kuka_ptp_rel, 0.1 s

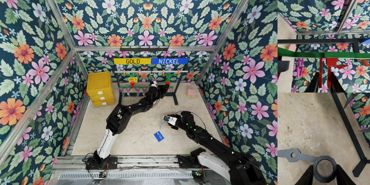R joints 21 57 22 -1 -13 -50, 271 -163 105, 65 48 -59, 76 -37 54, 39. L joints -44 127 93 36 6 -89, 465 -164 243, 64 -77 2, -3 0 100, 16. Camera -117 68 886, 63 -1 -77, -1 -100 0

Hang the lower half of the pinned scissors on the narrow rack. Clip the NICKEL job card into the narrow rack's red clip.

R: PTP_REL {A1 -1.84, A2 0.35, A3 -1.16, A4 3.58, A5 -1.68, A6 -3.39}
R: GRIP(28.3)
L: PTP_REL {A1 -0.01, A2 -0.02, A3 0.02, A4 -0.05, A5 -0.01, A6 0.01}
L: GRIP(1.7)
